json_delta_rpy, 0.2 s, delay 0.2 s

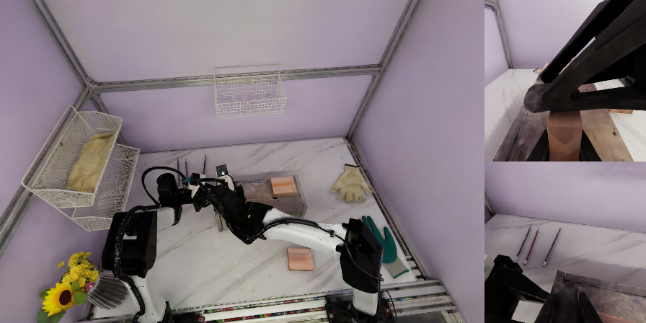R 379 98 230, 89 20 -41, 23 -97 2, 22. L 376 114 180, 2 -100 -2, -100 -2 0, 21. Camera -50 55 882, 63 -4 -78, -8 -100 -2

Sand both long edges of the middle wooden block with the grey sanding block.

{"right": {"position": {"x": 0.1, "y": -11.7, "z": -1.2}, "rotation": {"roll": 0.1, "pitch": 0.2, "yaw": 0.0}, "grip": 0.00}, "left": {"grip": 0.00}}
